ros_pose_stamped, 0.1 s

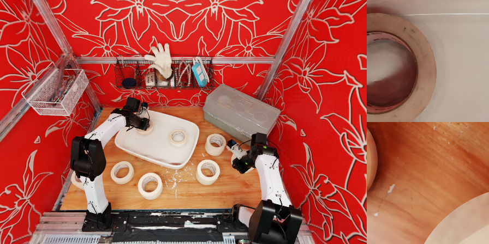R 233 -314 123, 29 21 -93, 57 -82 -1, 25. L 483 181 129, 47 -17 -86, -34 -94 0, 50. Camera -133 -54 880, 65 0 -76, 0 -100 0
right_pose: {position: {x: 0.2329, y: -0.3143, z: 0.1229}, orientation: {x: -0.938, y: -0.295, z: -0.174, w: 0.058}}
right_gripper: {position: 0.0247}
left_pose: {position: {x: 0.4828, y: 0.1811, z: 0.1288}, orientation: {x: 0.951, y: -0.166, z: 0.257, w: 0.046}}
left_gripper: {position: 0.0497}

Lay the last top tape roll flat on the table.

right_pose: {position: {x: 0.2404, y: -0.3159, z: 0.1192}, orientation: {x: -0.938, y: -0.289, z: -0.183, w: 0.048}}
right_gripper: {position: 0.0113}
left_pose: {position: {x: 0.4871, y: 0.1795, z: 0.1247}, orientation: {x: 0.951, y: -0.166, z: 0.257, w: 0.045}}
left_gripper: {position: 0.0501}
